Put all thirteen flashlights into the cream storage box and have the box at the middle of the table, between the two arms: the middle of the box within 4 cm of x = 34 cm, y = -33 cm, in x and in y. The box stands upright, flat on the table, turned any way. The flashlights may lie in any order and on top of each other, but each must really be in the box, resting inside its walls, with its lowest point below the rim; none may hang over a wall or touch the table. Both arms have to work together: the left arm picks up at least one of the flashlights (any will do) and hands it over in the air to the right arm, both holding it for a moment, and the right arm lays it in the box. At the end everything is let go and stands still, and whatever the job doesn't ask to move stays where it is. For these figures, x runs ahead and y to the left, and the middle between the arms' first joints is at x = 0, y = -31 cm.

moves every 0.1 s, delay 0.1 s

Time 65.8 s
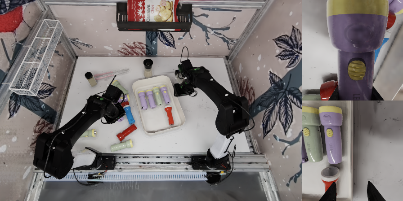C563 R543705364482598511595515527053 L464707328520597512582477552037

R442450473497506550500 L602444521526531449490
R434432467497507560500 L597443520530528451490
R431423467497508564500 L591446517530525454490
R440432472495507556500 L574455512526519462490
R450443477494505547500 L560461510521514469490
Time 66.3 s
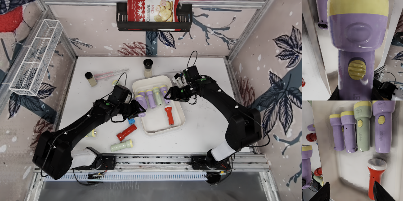C563 R527694351436576509576563513062 L495696332568571516569430518037

R463457484494503533500 L541473506514509478490
R475468488494502522500 L528481502509506485490
R484473494498501515500 L519483502508505489490
R490477496501500510500 L515483501507504492490
R492479496503498508500 L513483501507504493490
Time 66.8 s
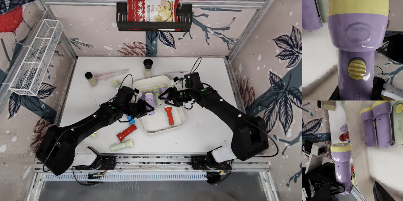C563 R517688346417555509555583499062 L505694333580558517557418509037

R493479496504498506500 L512483500507504493490
R494481496504497506500 L511484500507504493490
R494481496504497505500 L511484500507504494490
R495484496504497505500 L510486500506504495490
R497490498503498503500 L507488500505503496490
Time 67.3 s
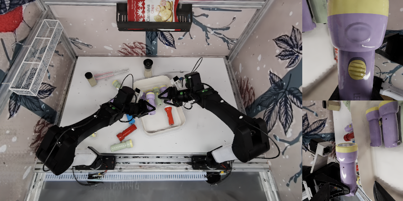C563 R516684346415552509552586500062 L507692333582555517555416506037

R498495500 L504491502504502497490
R500499500 L502493502503501498490
L501496501
L500497501
L499498501
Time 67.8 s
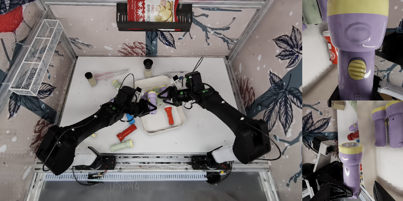C563 R516682345413549509550587503062 L509690333584552517552415502037

hold
hold
hold
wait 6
R492501506504502500500
R483502511509503501500
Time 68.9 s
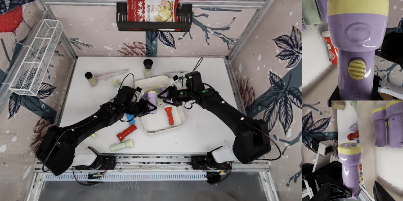C563 R515682345413549509550587503062 L509690333584551517552415501037

R473508510508503501500
R468516509505504501500
R473520507500504500500
R481523505496504498500
R491517505496504498460
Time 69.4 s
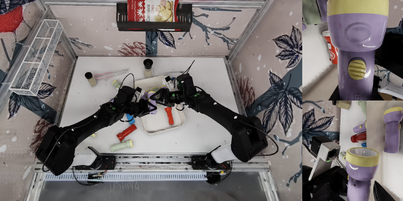C563 R505685344412547510548587510062 L509690333584552517552415502037

R496513504496503498460
R497508503497502500472
R496505502498501501481 L501502499
R496505502498501501481
R496505502498501501481 L501502499
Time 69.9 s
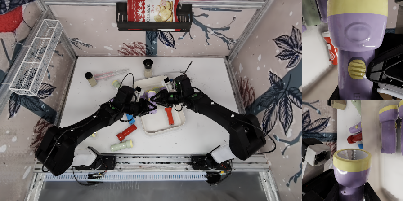C563 R505687345414549511550586507035 L508690334584551517552415502037

R496505502
R496505502
R497504502
R497503502
R498502502 L502499500
R498502502 L503499500
R499501502 L503499500
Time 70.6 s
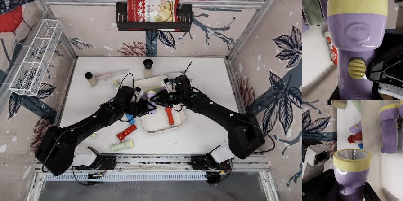C563 R504688345413549510549587507035 L508690334583553517553415503037

R499501502 L503499500
R499501501 L503498499
R499501501 L503498499
R499501502 L503498500
R499501501 L503498500
L503498500
L503498499
L503498499
L503498499
L503498499501501499522
L503498499501501499522
L502498499501501499518
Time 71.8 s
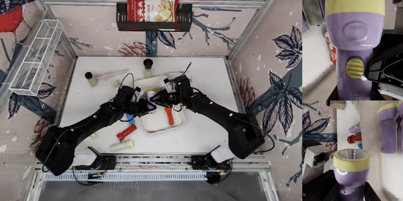C563 R504689345413549511549587504035 L509690334584552517552415502048

R502499501 L497503501
R502499501 L496503501
R502499501 L496503501
R502499501 L496504500
R502499501 L496504500498500501500
R502499501 L488503495495501502500
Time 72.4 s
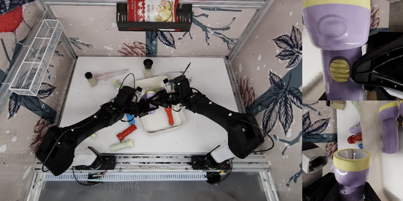C563 R503689345413549511549587504035 L509689333585551517551414500057

R502499500 L480502491493501503500
R503501500499500498490 L456502491486499509500
R504503499498501498490 L435501491480496515500
R511513497497503489490 L424512513478489528500
R517522495496504481490 L422525528476486540500
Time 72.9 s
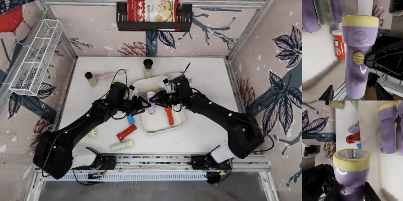C563 R504690345414551511551586505035 L497687336581556515555417510057

R534535489499502461490 L426541541476483547500
R547542484503499445490 L425552547476480551500
R551544482508493435490 L423552545478477552500
R555548483509490429490 L423545546480475552500
R547551486508489434490 L425539545483473549500
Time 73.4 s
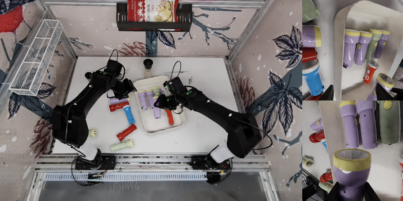C563 R513701342449585515586550511035 L476696362543589516580454537057

R538550490507489441490 L427535542485471547500
R519546495505492465490 L436531532487473540500
R502541500503496487490 L445526524489475534500
R502529501501499497490 L458519511491480525500
R504524498500501498490 L467513502492484518500
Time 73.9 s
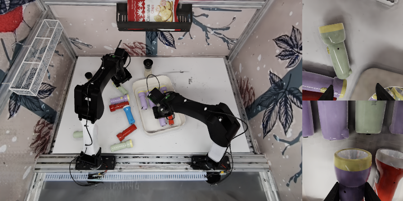C563 R518720338493598516596503527035 L461708386502599516578489561057

R507516497498502497490 L474509492493489513500
R509511495498502496490 L479506489493492509500
R509507495498502496514 L481506487493494508500
R509506495498502496510 L481506487493495508500
R509506495498502496508 L482506487493495508500
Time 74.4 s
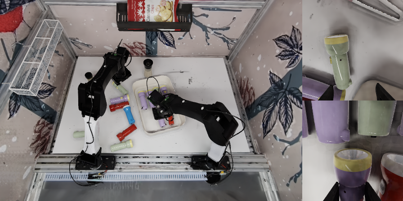C563 R517724338492598516596503527041 L459709389496599516574492567057

R509506495498502496500 L482506487493495508500
R509506495498502496500 L482506487493495508500
R509506495498502496500 L482506487493495508500
R509506495498502496500 L483505488493496508500
R508505495498502497500 L487504489494497506500
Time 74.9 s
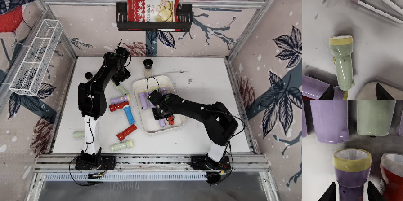C563 R518724338493598516596502527045 L457710388493599514572496569057

R506504496498502498500 L492502492496499504500
R504502497 L497501494498500502500
R503501498 L499500497
R502501499
hold
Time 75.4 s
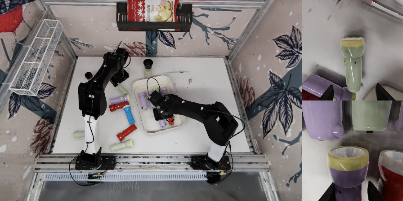C563 R519725337494599515597501526045 L454710386488599510571502570057

hold
hold
hold
hold
L502498501
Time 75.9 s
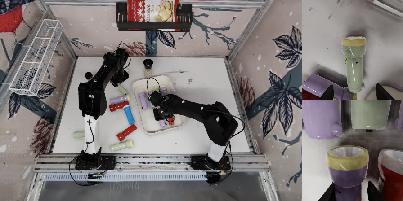C563 R519725337495599515597501526045 L454711386487599509571503570057

L502498501
L502498501
L502498501
L502497501
L502497501
L501497501
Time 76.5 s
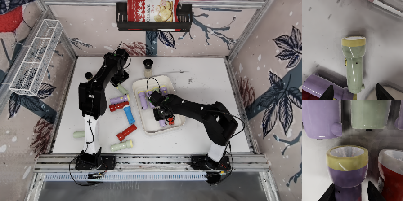C563 R519725337495599515597501526045 L454711386487599509571503570057

L501497501
R501491499500499499500 L502502505502500499500
R502483498 L503508509504500498500
R507460498499500501500 L503523509505499498500
R510437501501502504500 L503536508504499498500
R526425505505505514500 L502537504503499499500
R543425506508509521500 L502531505502499499500
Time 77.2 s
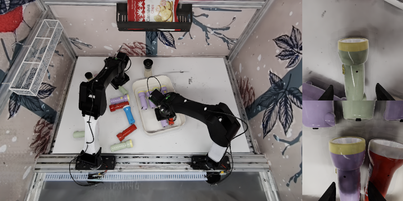C563 R523718336497599513597500525045 L454719386488599510571501570057

R562438501506510525515 L502524503
R567452495504509525515 L501520501500499500500
R562461494503507526509 L500517498498499500460
R557463494504505526500 L499512497497499500460
R546467496505501522500 L499511497497499500476
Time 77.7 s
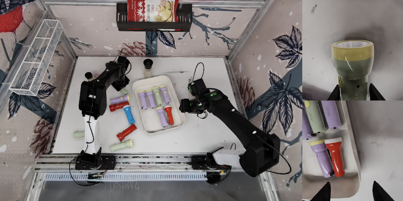C563 R553696338475594524597525501060 L454725386488599512571500570038

R536470497506499519500 L500511497497499500480
R521477498506495513500 L500502496497499501480
R511479500507494510500 L499493495496499501480
R501480503508493506500 L502469490495500501490
R497481505509494504500 L505446487496501501490
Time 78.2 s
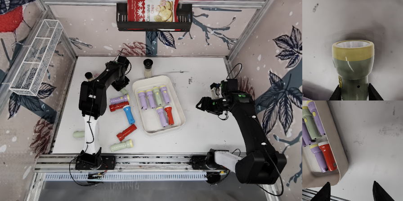C563 R570691337463589527591540493060 L454724385488599510571501570036

R495481507509495503500 L521438473498505500490
R495482507509496503500 L536437457498510500490
R495482507508497503500 L553452442499514500490
R495482507508497503500 L561470437500516500490
R495482507508498503500 L559490433498515501490
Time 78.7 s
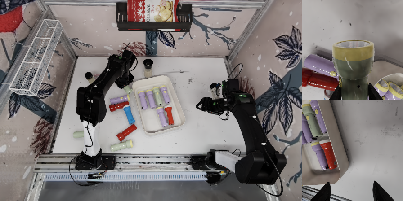C563 R570691337462589527591540496060 L467702374490599513579500561036

R496484506507498503500 L556498435498514501490
R497489504505499502500 L556498439500514500490
R499495504503499501500 L557495442501514500490
R500499503 L561500447504513498490
R500500502 L563509449505512497490
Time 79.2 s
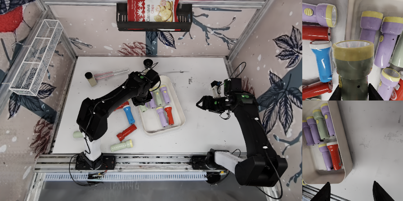C563 R569687338459586531590543500060 L492701346493599512592502538036

R500500502 L551532461505509496490
L543549475506505495490
L523555491505501497490
L511553502504498499490
L503543505502497501490
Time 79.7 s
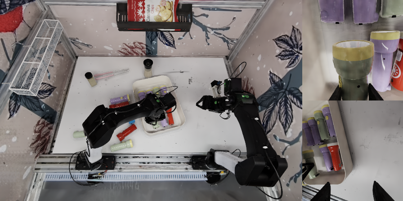C563 R569686338459585532590543501060 L508715329498599515597498525036

L498534503501498503490
L496521502500498503490
L496513502500499504490
L496510502500499504514
L496510501500499504509
